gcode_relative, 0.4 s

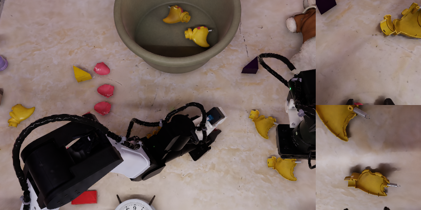R 200 -269 88, -1 0 -100, -3 -100 0, 35. L 281 -104 13, 49 -71 -51, -84 -54 -5, 31. Camera -7 -1 850, 39 4 -92, 2 -100 -4

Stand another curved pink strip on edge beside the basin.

T1 G91 G1 X0.0 Y0.0 Z0.0 A0.0 B0.0 C0.0 S36.5
T2 G91 G1 X3.5 Y-8.1 Z-10.1 A-2.2 B-0.3 C0.4 S25.5
